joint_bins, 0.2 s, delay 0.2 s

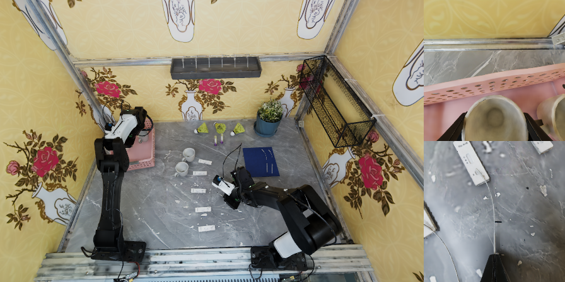R joints 31 87 31 -6 -18 -27, 237 -107 19, 25 48 -84, 89 -46 0, 1. L joints 2 149 135 -74 -44 -90, 499 440 69, -1 69 -72, 100 4 3, 62. Camera -141 -87 878, 63 5 -77, 5 -100 -3

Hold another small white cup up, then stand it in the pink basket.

128 128 128 128 128 128 0 128 127 127 128 128 128 162
